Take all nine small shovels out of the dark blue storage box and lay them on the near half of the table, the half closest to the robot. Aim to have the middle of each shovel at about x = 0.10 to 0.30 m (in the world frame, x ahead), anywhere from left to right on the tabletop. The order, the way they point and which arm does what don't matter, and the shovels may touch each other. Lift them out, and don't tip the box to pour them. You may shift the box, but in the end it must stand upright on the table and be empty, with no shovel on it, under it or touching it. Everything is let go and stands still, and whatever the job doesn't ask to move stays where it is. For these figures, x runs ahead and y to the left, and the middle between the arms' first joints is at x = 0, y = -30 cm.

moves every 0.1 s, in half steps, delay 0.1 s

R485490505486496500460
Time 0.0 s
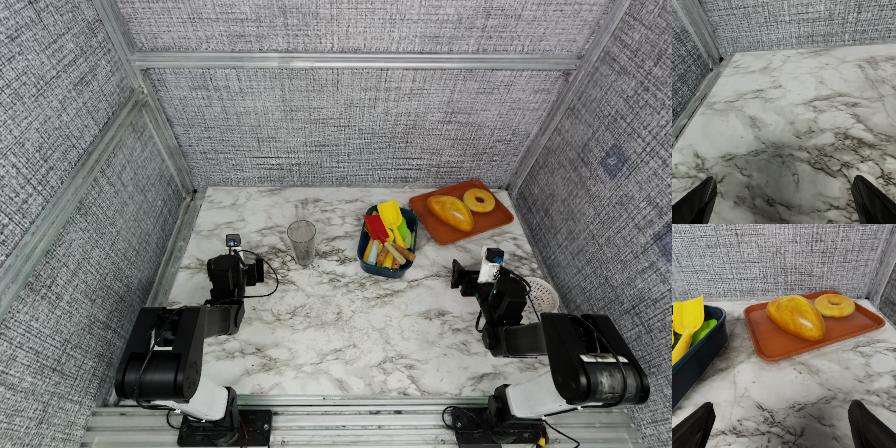C551 R593689375498525597600503501092 L432694379484541590599512512091

R467478507472490503460
R454468514462488502464
R443472513454484501484
R442510503441486499491
R444532493433486497500
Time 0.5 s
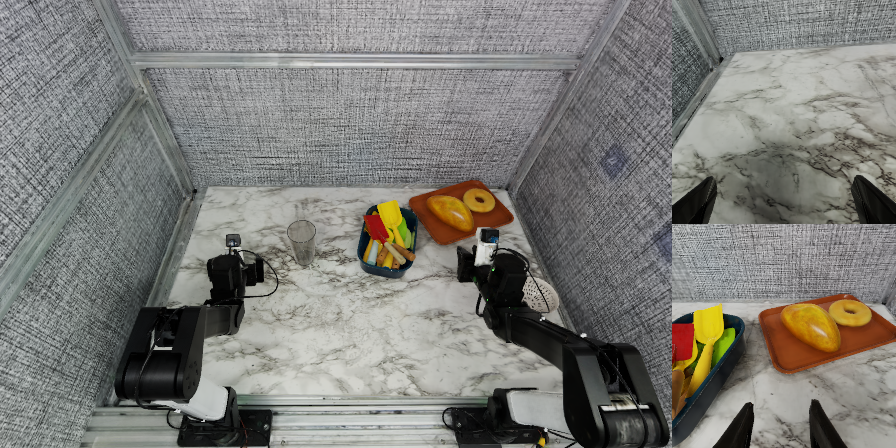C551 R586679379492535593600504507037 L432694379484541590599512512091

R443530489434486494500
R446524491438486492500
R446526491440486490500
R447524488440486490500
R447520488441486487500
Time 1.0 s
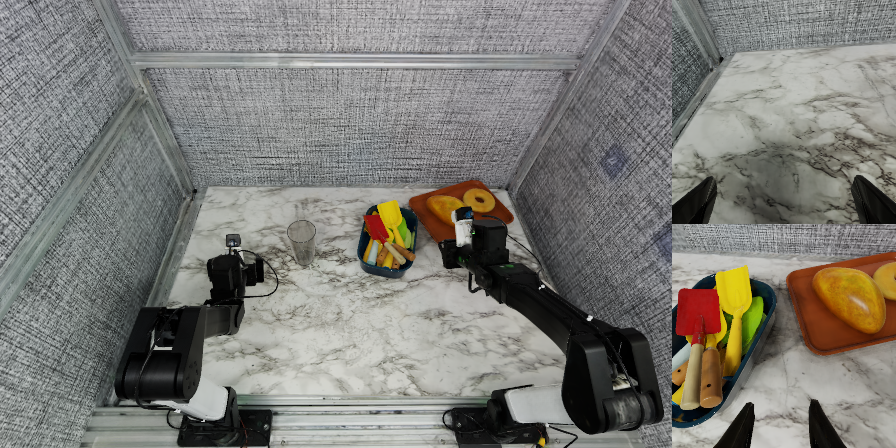C551 R573680383484564575598505517036 L432694379484541590599512512091

R449514488443486485500
R449510486445484483500
R451510484446484480500
R452510481446484478500
R454510479446482476500
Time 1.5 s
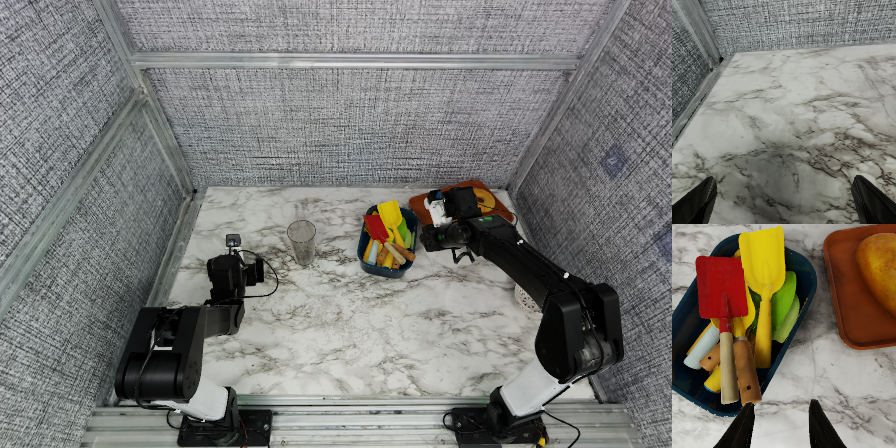C551 R561679387483584551597505525036 L432694379484541590599512512091

R473512474458488480500
R481510469462488480500
R484510466462488480500
R479502481467486481500
R485504480473490484500
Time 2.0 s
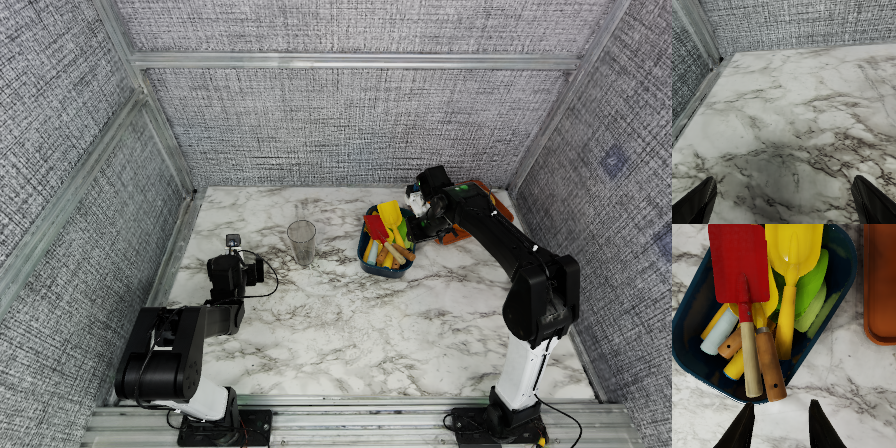C551 R553679388487594531595502532036 L432694379484541590599512512091

R493508471475490486500
R496504472477492485500
R491500481480492487500
R487502484480490487500
R489504482477490485500
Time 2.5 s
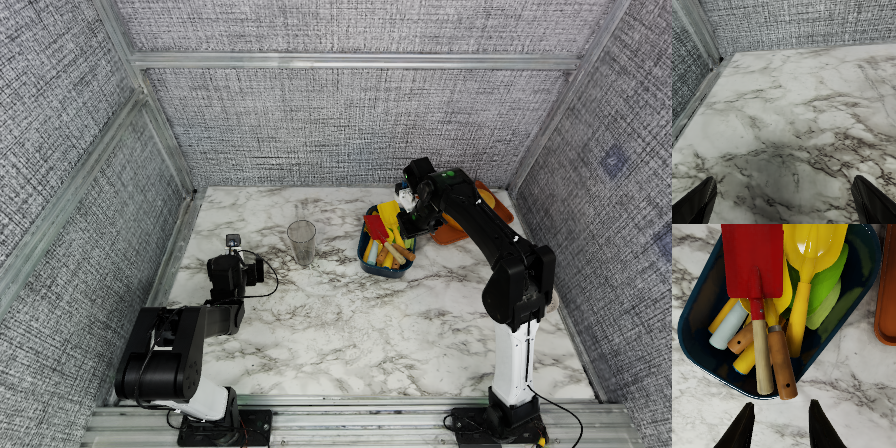C551 R549679388491597521593501536036 L432694379484541590599512512091

R491504479477490485500
R496506478482492487500
R504506473484494488500
R508506472487496492500
R507504481491496493500
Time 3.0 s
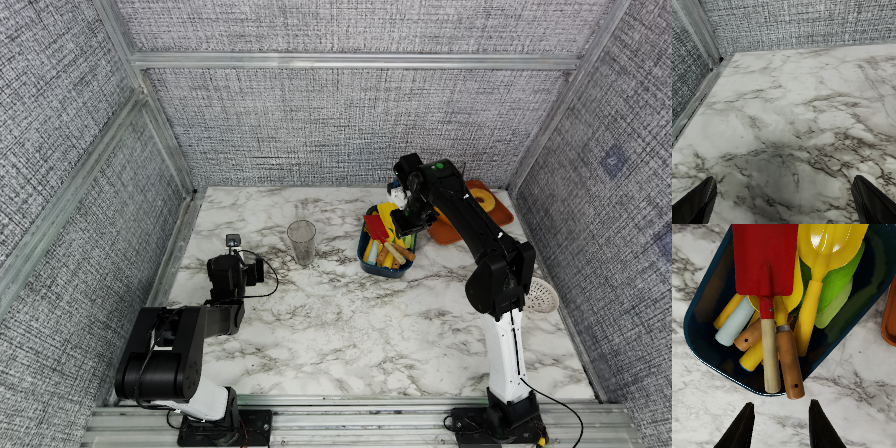C551 R546679388494599514592500539036 L432694379484541590599512512091

R506504485493496495500
R504504487493496495500
R502504489495498495500
R501502494
R499502496
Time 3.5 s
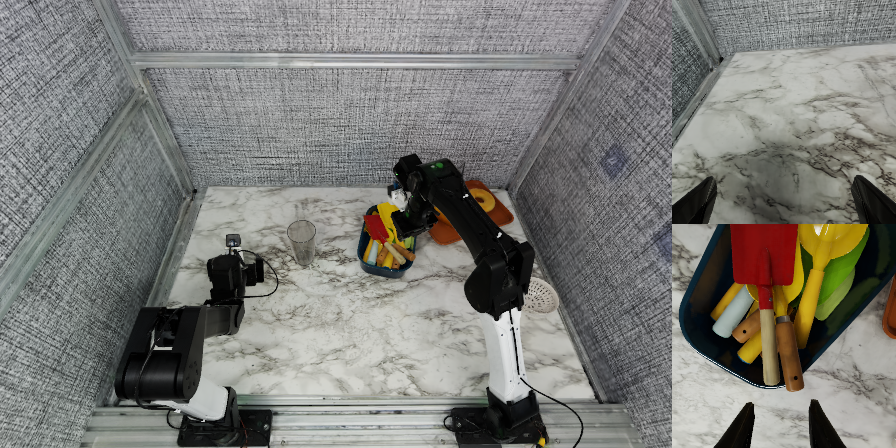C551 R547679387496599511592499540036 L432694379484541590599512512091

hold
hold
hold
R486526504496496501488
R475554506494494499488
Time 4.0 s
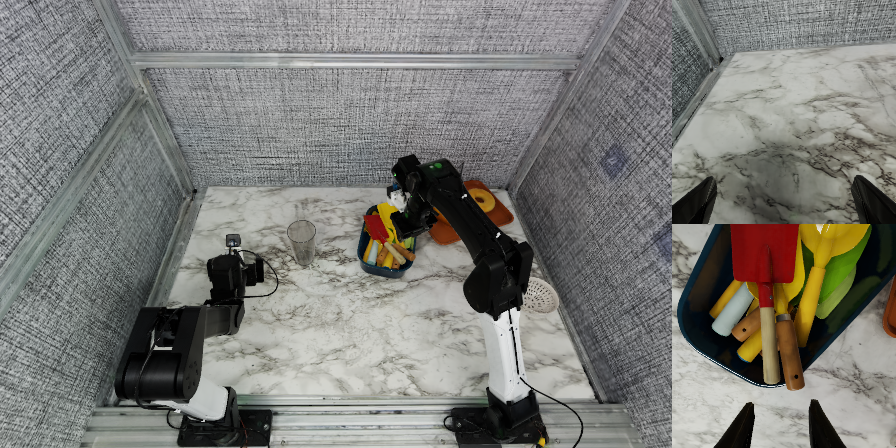C551 R547679386497599510591498541033 L432694379484541590599512512091

R474556504491492497494
R474566504491492497500
R478566504493492497500
R483564507494494499500
R489550506496494501500
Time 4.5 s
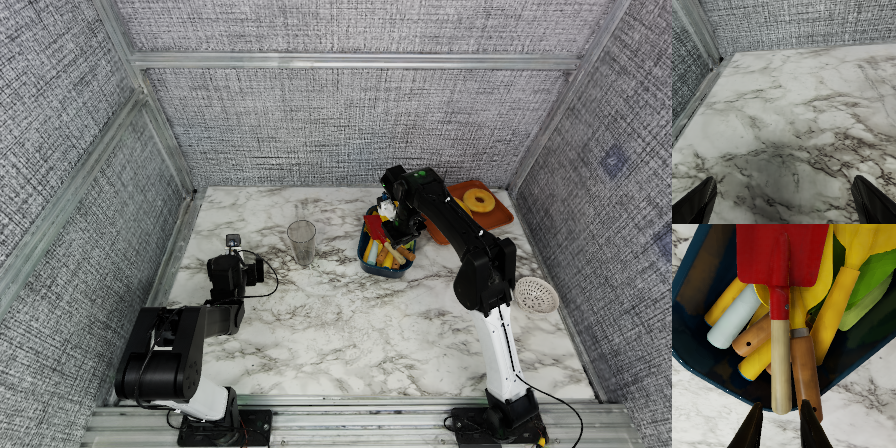C551 R543690386500600504589498545025 L432694379484541590599512512091

R493544505
R494538503
R494536503
R494530503
R494526503
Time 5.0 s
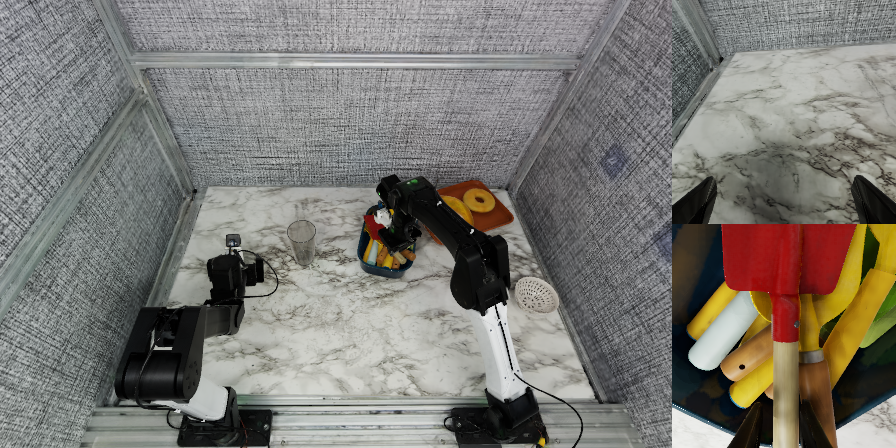C551 R542698387501600502588498547025 L432694379484541590599512512091

R494518503
R494516503
R494516501
R496520499
R496514499
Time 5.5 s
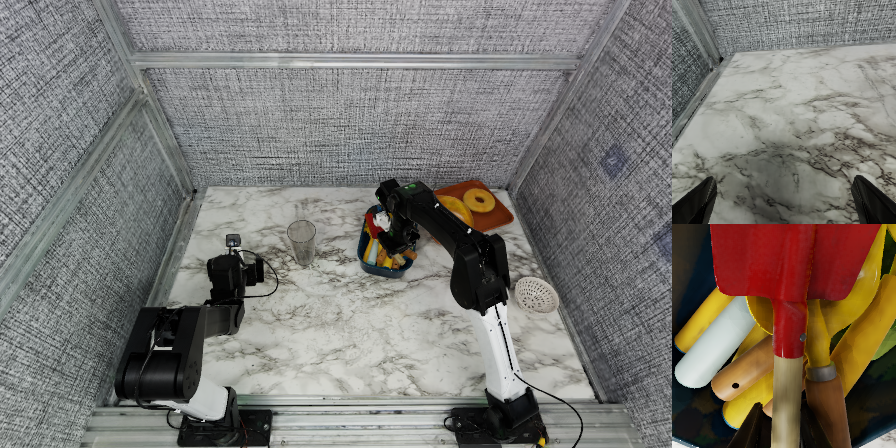C551 R542702387500600503588498547025 L432694379484541590599512512091

R496508499
R496504499
R498502498
R497504496
R499502496
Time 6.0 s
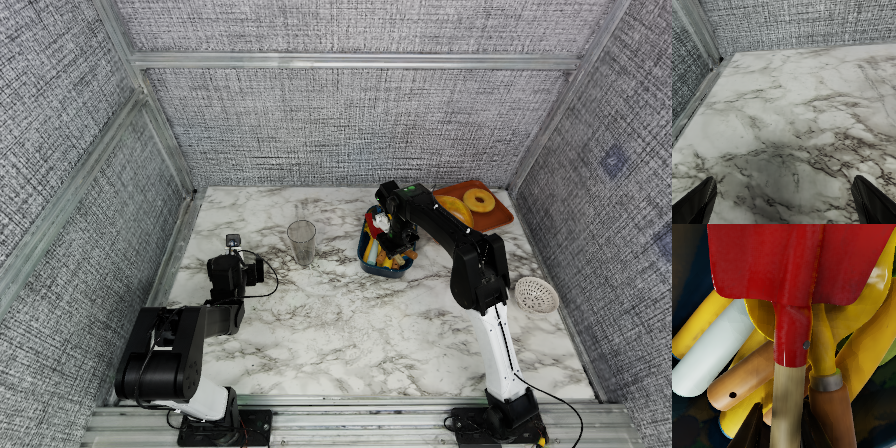C551 R542704388500600503588498547025 L432694379484541590599512512091

hold
R498494498500500500475
R498492500500500500475
R498490500500500502484
R498490502500500502484
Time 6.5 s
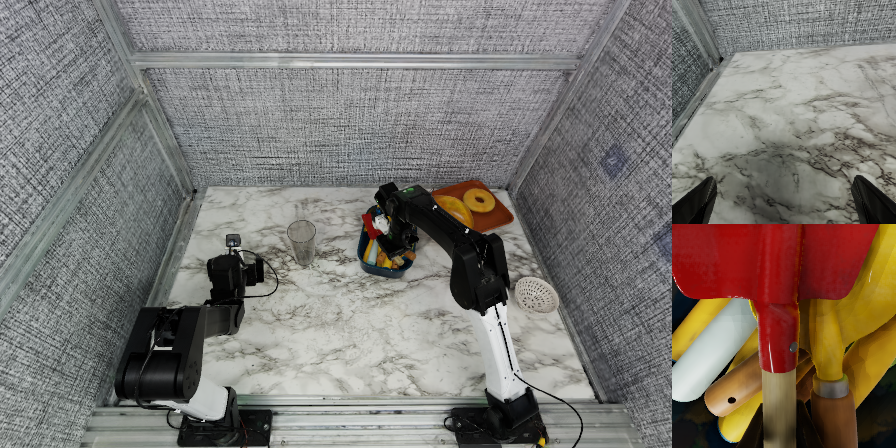C551 R542705387500600503588498547017 L432694379484541590599512512091

R498492502500500500484
R498492502
R498494502
hold
hold
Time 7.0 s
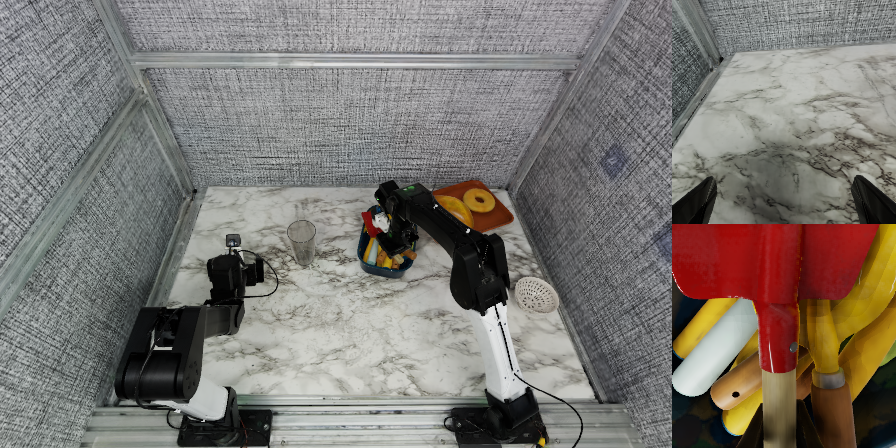C551 R542703388500600503588498547017 L432694379484541590599512512091

hold
hold
R500504502
R500504502
R500506500
R500506500
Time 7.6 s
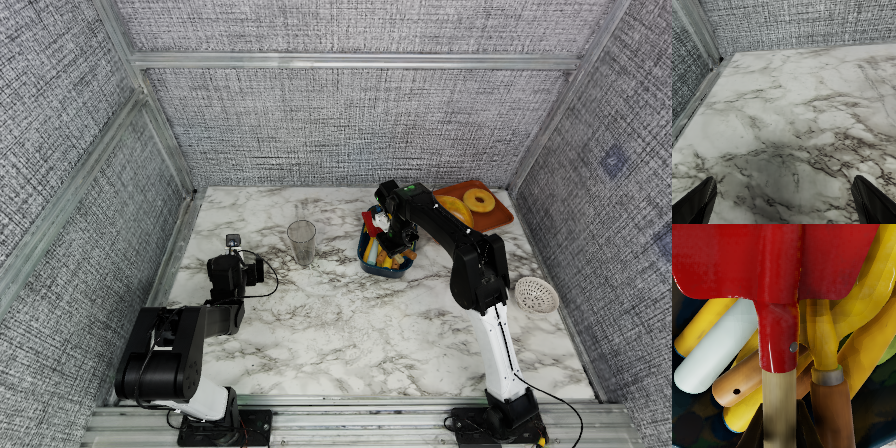C551 R541703388500600504588498547017 L432694379484541590599512512091

R502508500
R502506500
hold
hold
hold
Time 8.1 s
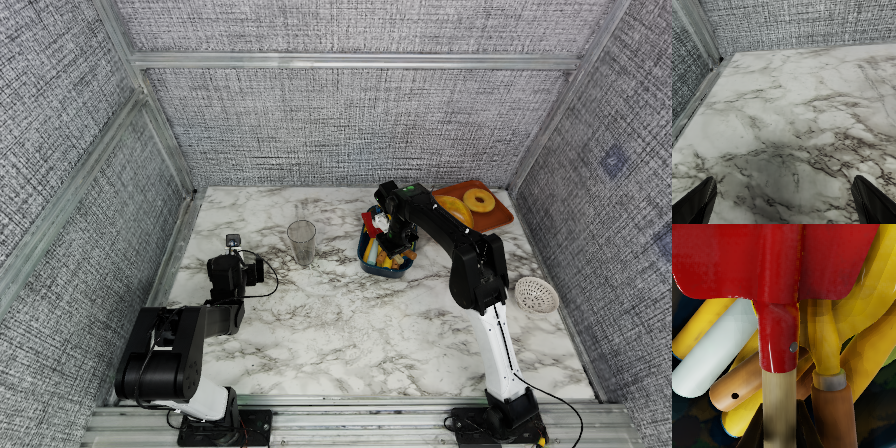C551 R542704388500600503588498547017 L432694379484541590599512512091

hold
R500464500
R500428500
R492392485507500503490
R486376462509500505490
R478414427500496500490
R465430410495492497490
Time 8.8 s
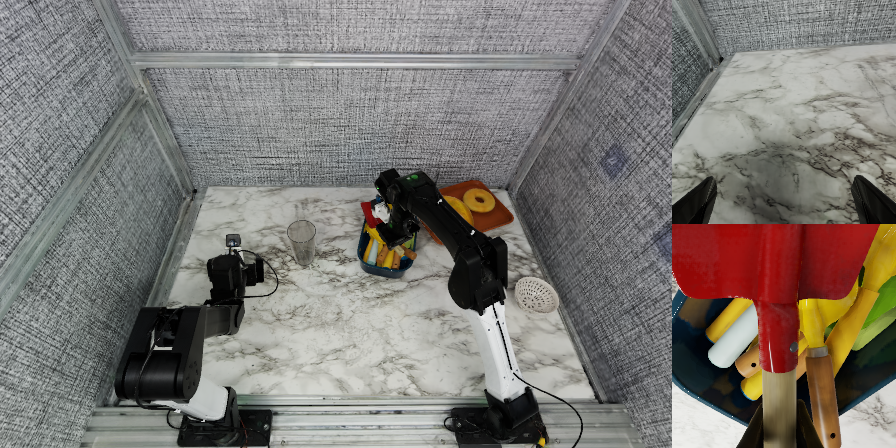C551 R540692387499600505588498548017 L432694379484541590599512512091

R459448407493490497490
R477466433493494497490
R481484434495492497490
R479492431498488498490
R471492422500484500490
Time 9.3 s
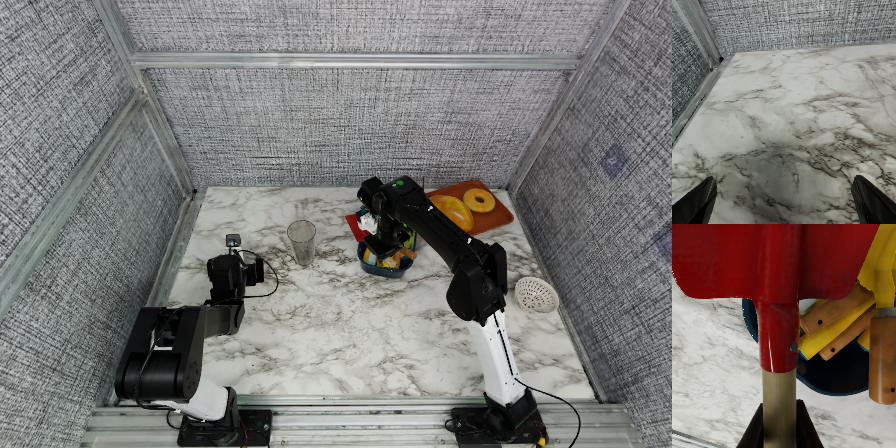C551 R532689373502600499583499556017 L432694379484541590599512512091

R467480447507486503490
R461480450509484505490
R463486449509484505490
R463494433505480503490
R472488450507486503490
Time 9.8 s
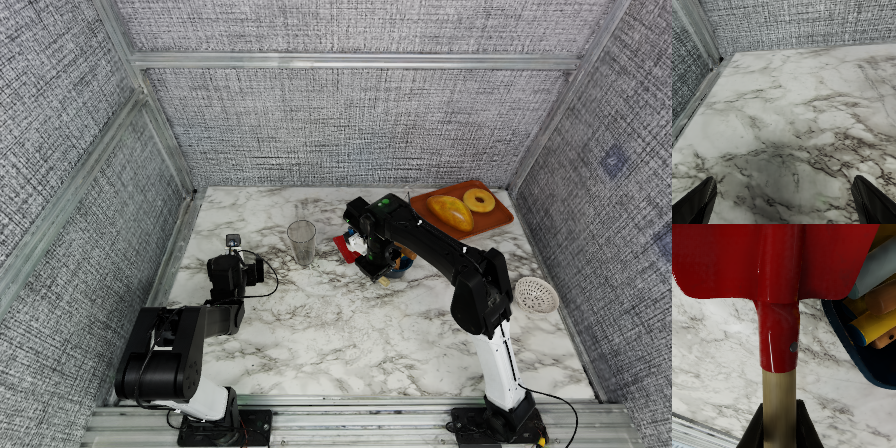C551 R526692359505600496575499566017 L432694379484541590599512512091

R467486449507484505490
R467488447507484505490
R463492433505480503490
R469488448505486503490
R467490447505484503490
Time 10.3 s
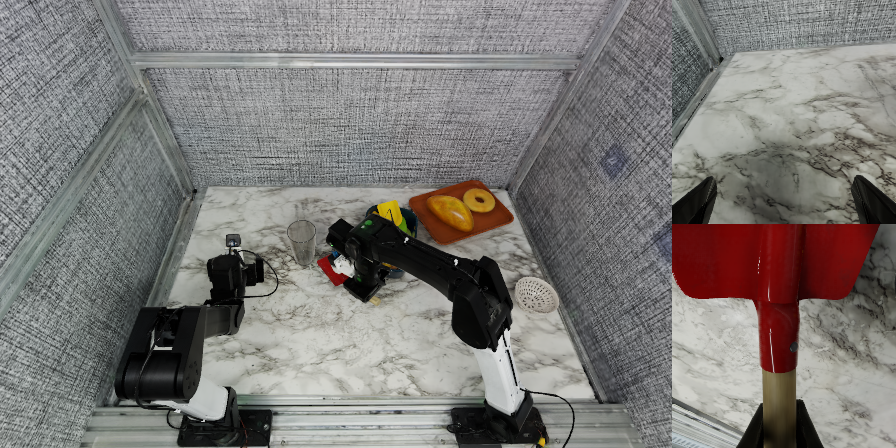C551 R518695347507600495565499576017 L432694379484541590599512512091

R469492444505484503490
R467496432502482502490
R473490446505486503490
R471490444505486503490
R471494444505486503490
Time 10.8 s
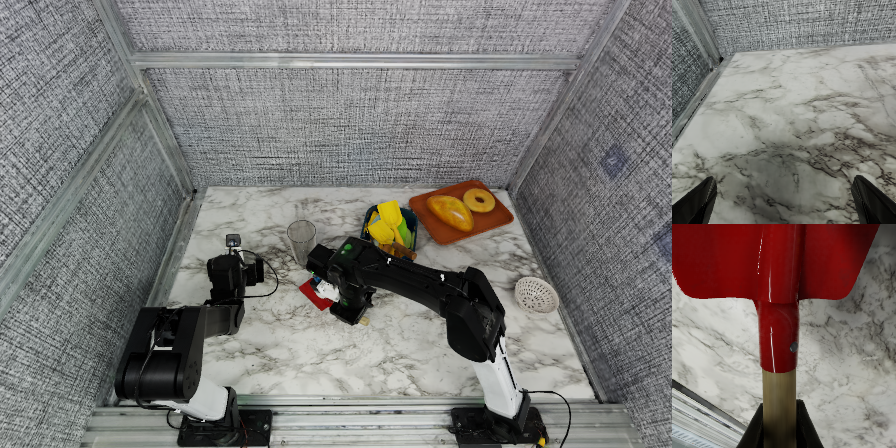C551 R511698334510599495554499584017 L432694379484541590599512512091

R467496432502484502490
R473494448502488502490
R473500446502486502490
R473508444502486500490
R467516434502482498490
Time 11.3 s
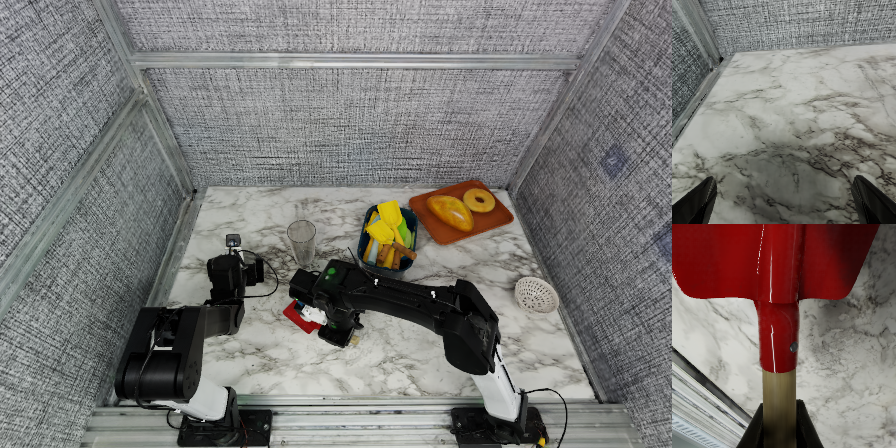C551 R504699323510599496543499590017 L432694379484541590599512512091

R475516447499486496490
R479538455499490496490
R480554465502496498490
R481554473502498500490
R491560479
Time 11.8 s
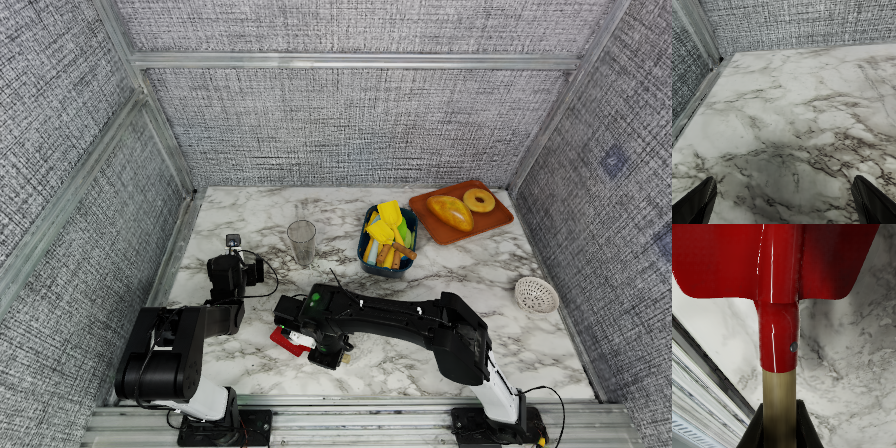C551 R499704313512599497534499594017 L432694379484541590599512512091

R494560489
R500552498
R500542502
R498526500502504502514
R500514500502504500514
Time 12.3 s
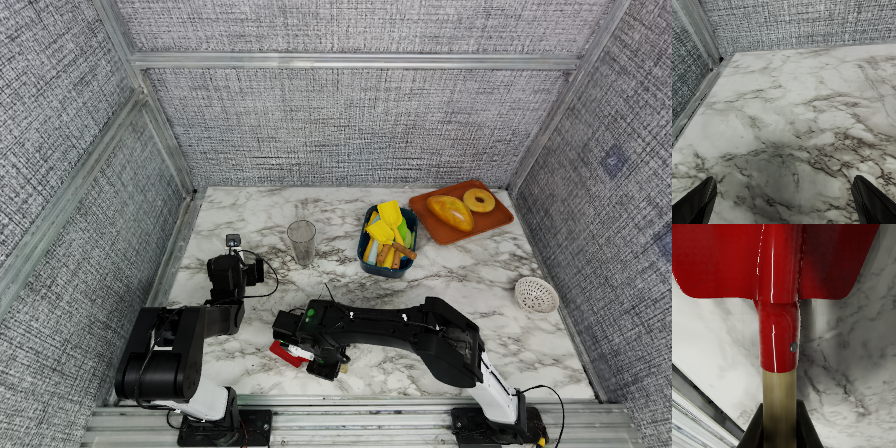C551 R498713311512599497532499595017 L432694379484541590599512512091

R502512500500504500512
R508510499
R508510499
R510510498
R510468498499504496505
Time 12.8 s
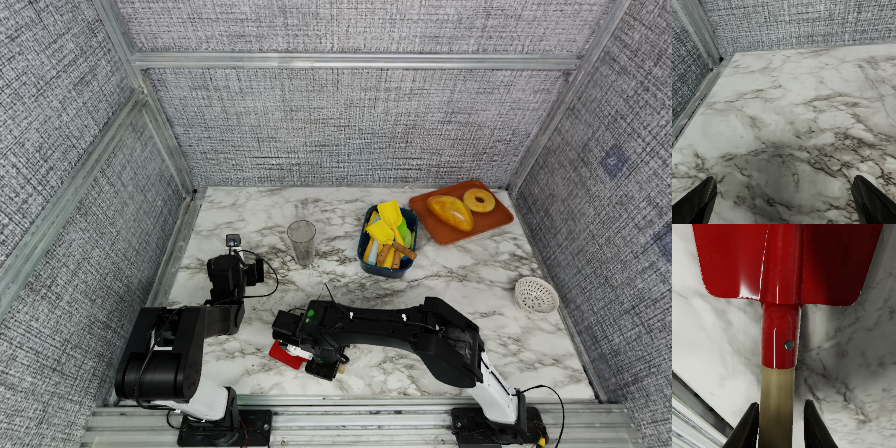C551 R497714311511599498533499594029 L432694379484541590599512512091

R508426499500506498505
R514388514502514502500
R519364529505520507500
R538384549506522509500
R552408571506522509500
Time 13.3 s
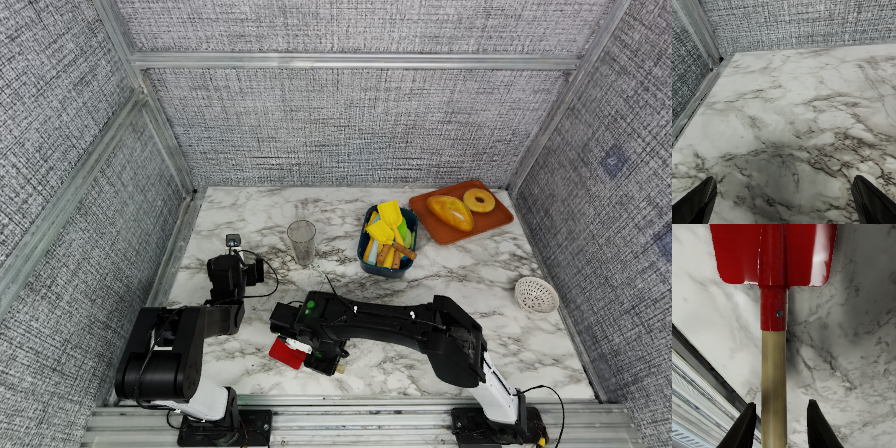C551 R497704312511599497538498592034 L432694379484541590599512512091

R557436578506520509500
R557460576505516507500
R556472572507512505500
R548474573508510509500
R543472578510512513500
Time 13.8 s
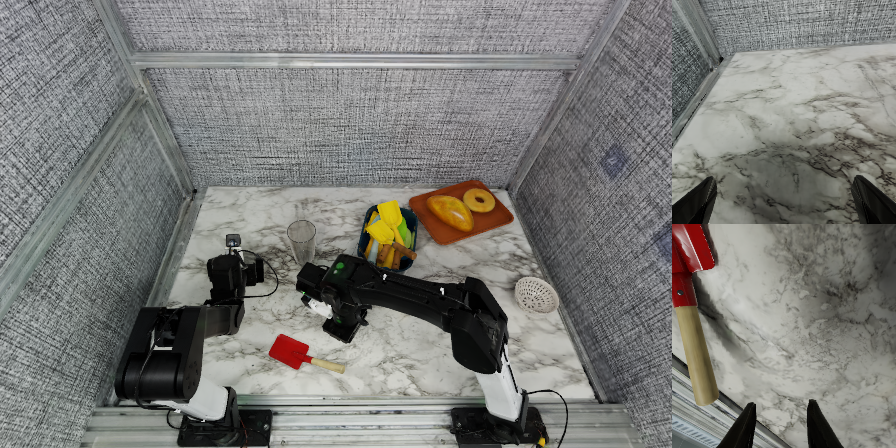C551 R508697327508600496553499585034 L432694379484541590599512512091

R544470582512512514500
R542468582514510514500
R540468583514510512500
R540468585514510512500
R542470582514510512500
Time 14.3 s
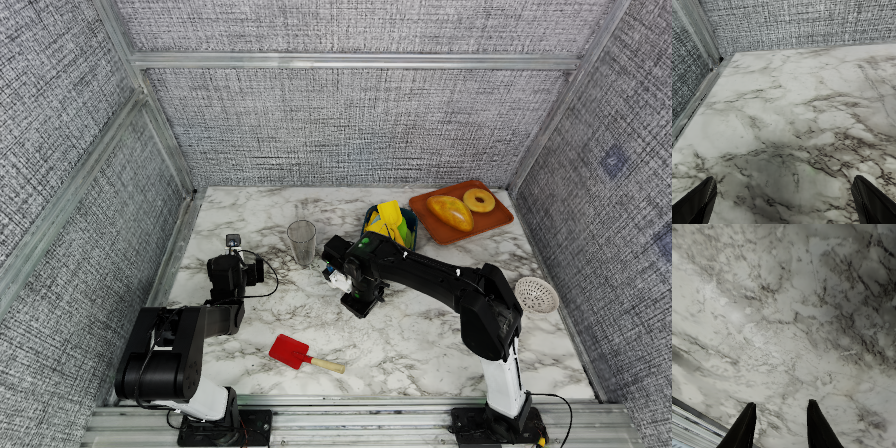C551 R518697342504600498562499578034 L432694379484541590599512512091

R542466584514510512500
R540464587516510512500
R538460585516510510500
R534450588516510510500
R534446588516510510500
